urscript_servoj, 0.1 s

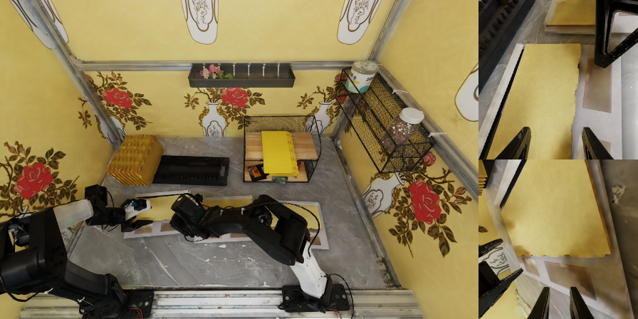R joints 61 120 72 4 -6 85, 248 167 39, 25 67 -70, -26 -65 -72, 19. L joints 19 92 42 -33 49 96, 282 272 50, 32 -68 -66, -95 -25 -19, 50. Camera -76 -70 799, 64 -1 -77, -3 -100 -1
servoj([1.0577, 2.0931, 1.2496, 0.0662, -0.1070, 1.4779]) # right
rq_move(200) # right
servoj([0.3298, 1.6000, 0.7294, -0.5711, 0.8504, 1.6730]) # left
rq_move(110) # left

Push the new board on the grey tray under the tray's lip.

servoj([1.0586, 2.0950, 1.2492, 0.0567, -0.1047, 1.4789]) # right
rq_move(197) # right
servoj([0.3296, 1.6001, 0.7256, -0.5753, 0.8498, 1.6721]) # left
rq_move(107) # left
